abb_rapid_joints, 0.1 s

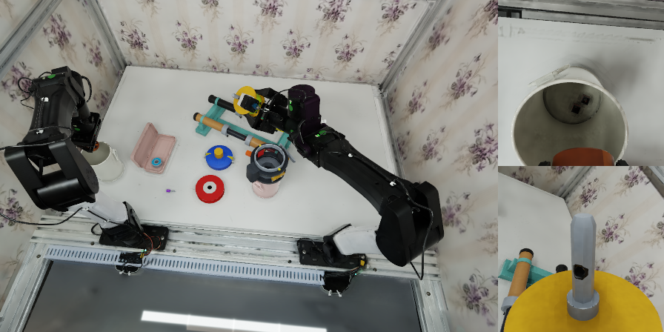R joints 34 77 56 5 -15 -46, 331 -21 281, 62 74 -26, 68 -34 65, 60. L joints 27 86 74 -72 -11 -69, 232 458 160, 2 23 -97, 99 10 4, 38. Camera -188 -47 839, 50 3 -87, 9 -100 2
T_ROB_R: MoveAbsJ [33.5,77.1,55.6,4.8,-15.3,-46.5], vmax, fine, tool0;
T_ROB_R: g_MoveTo 59.8;
T_ROB_L: MoveAbsJ [26.7,85.5,74.4,-72.2,-11.4,-68.6], vmax, fine, tool0;
T_ROB_L: g_MoveTo 37.9;

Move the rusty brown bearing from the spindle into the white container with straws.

T_ROB_R: g_MoveTo 48.7;
T_ROB_L: MoveAbsJ [26.9,86.3,73.5,-72.6,-13.1,-68.6], vmax, fine, tool0;
T_ROB_L: g_MoveTo 35.9;
